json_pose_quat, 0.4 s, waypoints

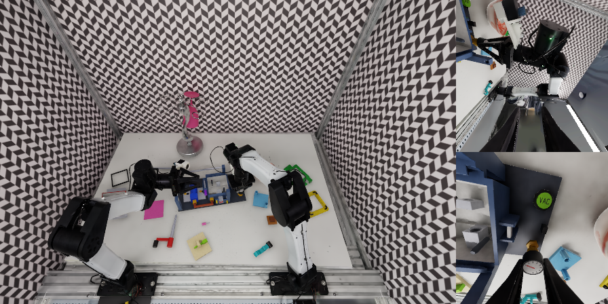R 350 -112 61, 1 -2 -100, 33 -94 2, 31. L 299 61 213, 0 -100 0, 26 0 96, 32. Camera -107 -60 880, 63 0 -77, 0 -100 -1
{"right": {"position": [0.350, -0.112, 0.061], "rotation": [0.012, 0.985, 0.170, 0.001], "gripper": 0.031}, "left": {"position": [0.299, 0.061, 0.213], "rotation": [0.701, 0.700, 0.093, -0.096], "gripper": 0.032}}

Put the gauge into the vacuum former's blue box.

{"right": {"position": [0.351, -0.113, 0.067], "rotation": [0.002, 0.986, 0.165, 0.011], "gripper": 0.020}, "left": {"position": [0.300, 0.060, 0.213], "rotation": [0.702, 0.700, 0.092, -0.095], "gripper": 0.033}}
